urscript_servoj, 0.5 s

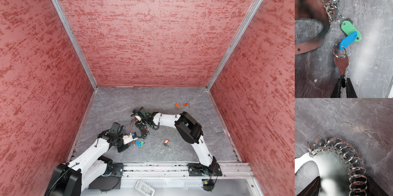R joints 52 128 88 -18 0 4, 330 113 15, 32 40 -86, 75 -67 -3, 68. L joints -20 56 23 -39 21 45, 148 186 47, 14 -43 -89, -93 -35 2, 7. Camera -121 66 883, 63 -1 -77, -1 -100 1
servoj([0.9058, 2.2380, 1.5329, -0.3157, -0.0063, 0.0764]) # right
rq_move(67) # right
servoj([-0.3527, 0.9855, 0.4034, -0.6777, 0.3664, 0.7783]) # left
rq_move(235) # left

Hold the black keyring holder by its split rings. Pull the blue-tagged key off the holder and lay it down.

servoj([0.8966, 2.2400, 1.5333, -0.3469, 0.0220, 0.0750]) # right
rq_move(179) # right
servoj([-0.3316, 0.9332, 0.4962, -0.8162, 0.3415, 0.7823]) # left
rq_move(255) # left
